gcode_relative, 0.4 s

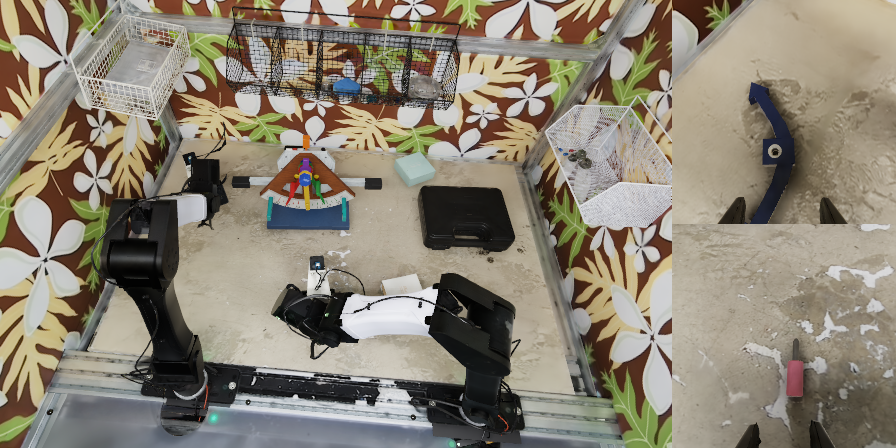R 208 55 49, 68 15 -71, 18 -98 -3, 29. L 471 397 65, 63 41 -66, 53 -85 -2, 43. Camera -158 2 876, 57 2 -82, 8 -100 3

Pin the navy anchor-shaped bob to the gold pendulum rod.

T1 G91 G1 X-1.9 Y0.1 Z-1.0 A-0.5 B0.5 C-0.7 S28.7
T2 G91 G1 X3.1 Y3.0 Z-2.4 A-0.8 B0.3 C1.0 S43.5
